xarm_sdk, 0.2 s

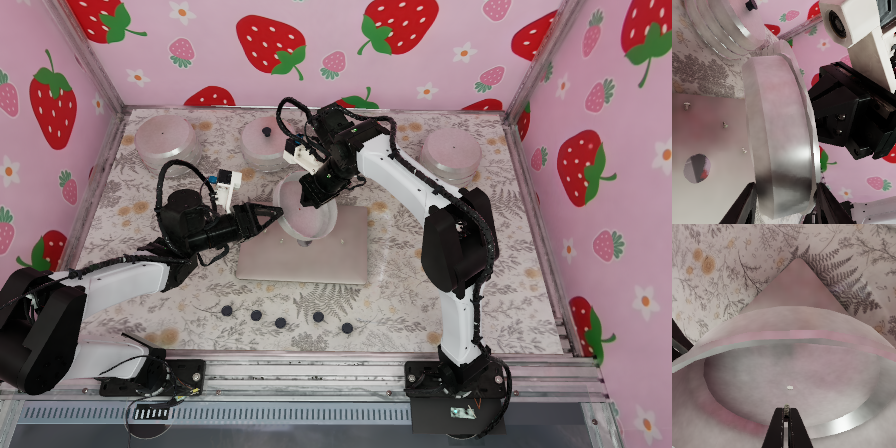R 339 4 151, 1 52 -86, 71 -61 -36, 5. L 294 70 166, 47 -85 -23, -28 -39 88, 41. Camera -144 -49 891, 50 -1 -87, 0 -100 2
right.set_servo_cartesian([339.2, 4.4, 151.1, -157.2, -21.7, 40.6])
right.set_gripper_position(50)
left.set_servo_cartesian([294.5, 69.6, 165.8, 104.9, -24.8, 22.3])
left.set_gripper_position(378)

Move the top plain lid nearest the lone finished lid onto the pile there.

right.set_servo_cartesian([335.6, 3.6, 139.7, -157.0, -20.0, 40.5])
right.set_gripper_position(31)
left.set_servo_cartesian([292.6, 67.7, 165.6, 104.8, -24.5, 21.7])
left.set_gripper_position(271)
